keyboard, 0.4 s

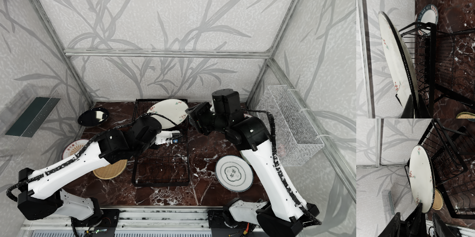R 53 473 405, -57 52 64, 43 85 -31, 43. L -71 554 401, 30 55 78, 1 82 -58, 6. Camera 883, 1 77 64, 100 -1 0

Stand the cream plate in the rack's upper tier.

R> d64 f79 w19 k11 q1 l18 x10 L> r42 w25 k9 q11 l24 x6
